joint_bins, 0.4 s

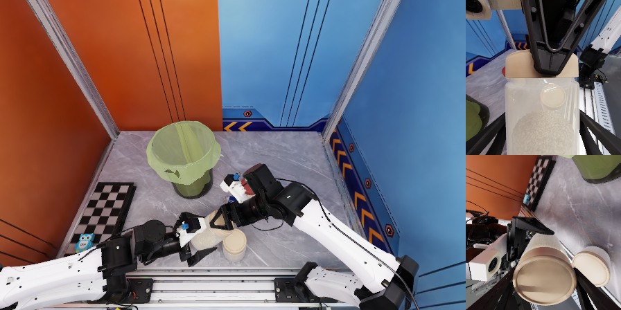R joints 43 67 64 -52 -37 26, 142 -36 249, -5 76 -65, 45 -56 -69, 83. L joints -66 47 27 -1 0 5, 125 13 199, 37 -85 -37, -93 -37 -8, 94. Camera -117 -61 868, 64 -1 -77, 0 -100 0

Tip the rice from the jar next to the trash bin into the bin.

128 128 128 128 128 128 198 128 128 128 129 128 128 255
